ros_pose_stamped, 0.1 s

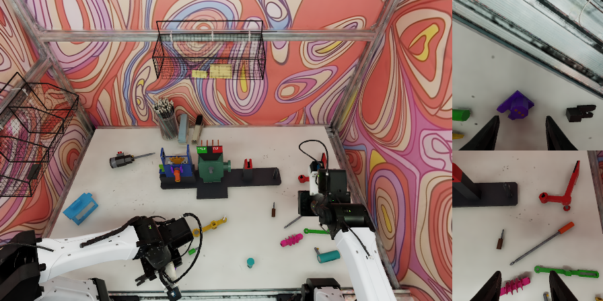R 256 -309 184, 61 -1 -79, -1 -100 0, 50. L 104 127 45, 0 0 -100, -47 88 0, 50. Camera -129 -56 880, 64 0 -77, -1 -100 0
right_pose: {position: {x: 0.2562, y: -0.3091, z: 0.1838}, orientation: {x: 0.946, y: -0.007, z: 0.325, w: 0.003}}
right_gripper: {position: 0.0502}
left_pose: {position: {x: 0.1041, y: 0.1275, z: 0.0447}, orientation: {x: 0.240, y: -0.971, z: 0.001, w: 0.001}}
left_gripper: {position: 0.0496}

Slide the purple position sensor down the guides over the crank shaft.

right_pose: {position: {x: 0.2562, y: -0.3091, z: 0.1840}, orientation: {x: 0.945, y: -0.007, z: 0.326, w: 0.003}}
right_gripper: {position: 0.0503}
left_pose: {position: {x: 0.1088, y: 0.1216, z: 0.0344}, orientation: {x: 0.240, y: -0.971, z: 0.008, w: -0.006}}
left_gripper: {position: 0.0493}
